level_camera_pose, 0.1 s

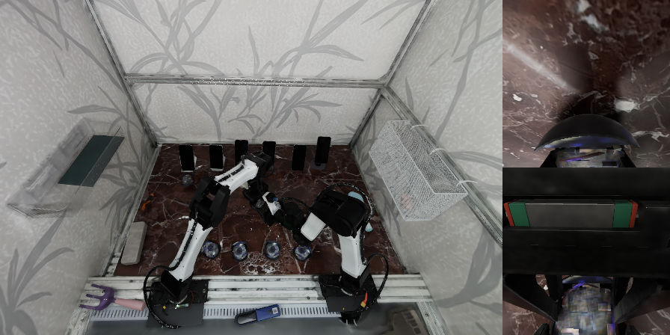R 68 822 449, -69 30 66, 69 0 72, 53. L 48 819 468, 12 99 -11, 71 -1 71, 43. Camera 854, 2 78 63, 100 -3 0
R517705362431530566569500572053 L512705367512599489571499571043

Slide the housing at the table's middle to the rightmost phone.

R517706362431531566569500572050 L512705367513599489571499571037
